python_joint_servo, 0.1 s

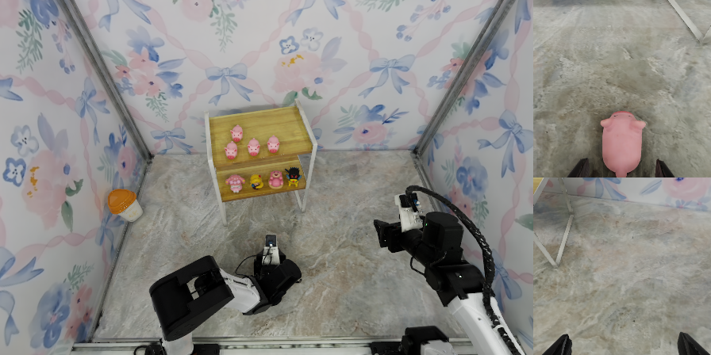R joints 3 47 40 -24 -7 -4, 297 -267 214, 83 17 -53, 20 -98 0, 71. L joints -59 104 35 25 -47 -36, 290 58 31, 87 -4 -49, -4 -100 1, 46. Camera -79 63 907, 61 1 -79, -1 -100 -2
right.servo_j([0.058, 0.829, 0.702, -0.427, -0.122, -0.072])
right.gripper.move(0.071)
left.servo_j([-1.026, 1.819, 0.610, 0.434, -0.826, -0.629])
left.gripper.move(0.046)

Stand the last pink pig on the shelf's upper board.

right.gripper.move(0.070)
left.servo_j([-1.003, 1.882, 0.614, 0.509, -0.794, -0.584])
